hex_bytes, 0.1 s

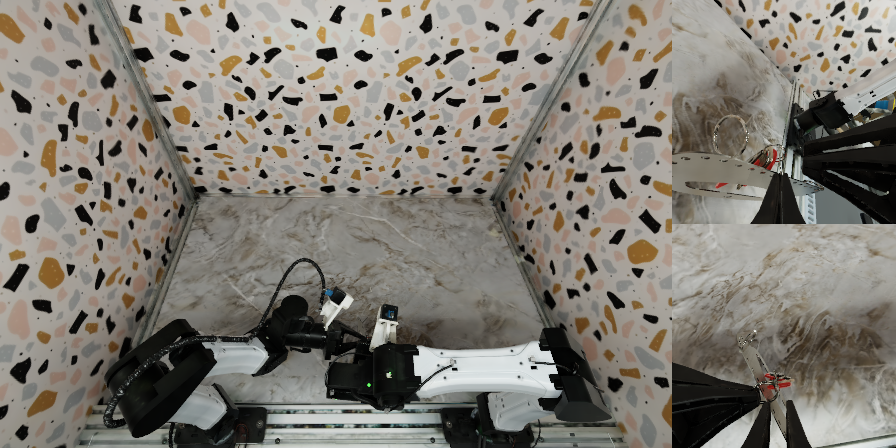R 99 719 256, 4 74 68, 98 10 -17, 12. L 71 739 272, 98 20 -2, 13 -72 -68, 2. Camera 875, 1 76 64, 100 -2 0

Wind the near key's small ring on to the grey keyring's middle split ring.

8098047F77FF737811E067FE8077FD7BA81F8CBFFF
